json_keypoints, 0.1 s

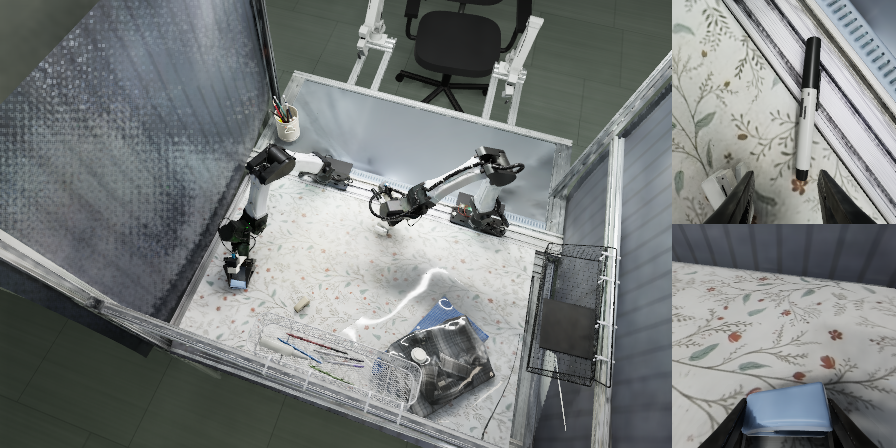R 513 -441 15, 90 24 -37, 26 -97 0, 57. L 99 -18 63, -31 -41 -86, -81 58 2, 44. Camera 866 33 1448, -43 -14 -89, -32 95 0
{"right": {"points": [405.0, -470.8, 59.9, 502.5, -404.5, 15.4, 522.6, -478.5, 15.2]}, "left": {"points": [136.5, 31.7, 165.6, 72.9, 0.8, 63.5, 124.7, -36.4, 62.4]}}

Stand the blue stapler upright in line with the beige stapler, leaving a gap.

{"right": {"points": [404.2, -471.5, 58.9, 502.2, -407.7, 13.7, 520.9, -477.9, 13.5]}, "left": {"points": [130.1, 28.8, 168.8, 62.6, -4.7, 70.1, 111.5, -45.2, 70.9]}}
